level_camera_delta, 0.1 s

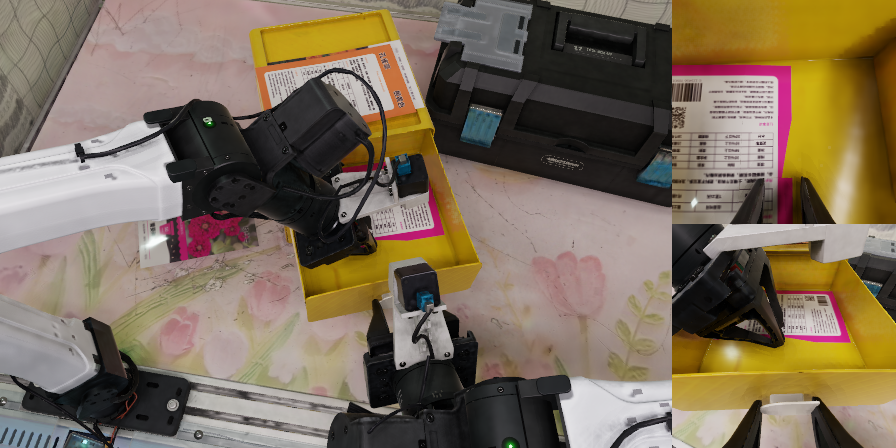R 67 553 201, -18 43 89, 98 -1 21, 38. L 35 571 292, 55 83 10, 17 1 -99, 27. Camera 744, 1 88 48, 100 -1 0

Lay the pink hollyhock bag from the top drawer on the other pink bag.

R500500500500500500490 L499501499499500500493
